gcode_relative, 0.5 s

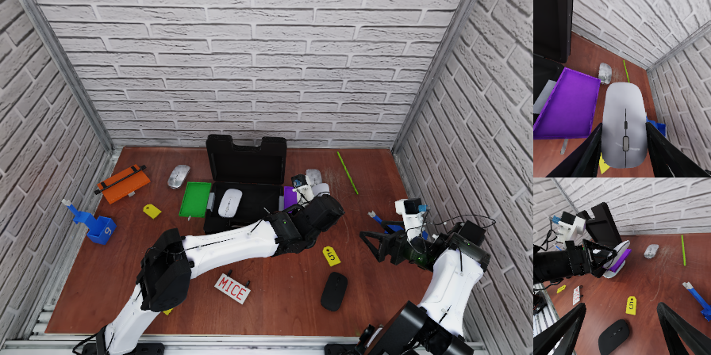R 252 -327 221, 69 61 -38, 50 -79 -35, 92. L 350 -202 190, 79 -35 -49, -3 -83 55, 56. Camera -119 -43 881, 63 -1 -77, 0 -100 2

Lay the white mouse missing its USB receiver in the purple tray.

T1 G91 G1 X-9.1 Y-7.6 Z13.6 A-12.2 B-8.5 C4.5 S92.2
T2 G91 G1 X18.3 Y22.4 Z-4.8 A15.9 B-0.9 C-1.4 S49.1
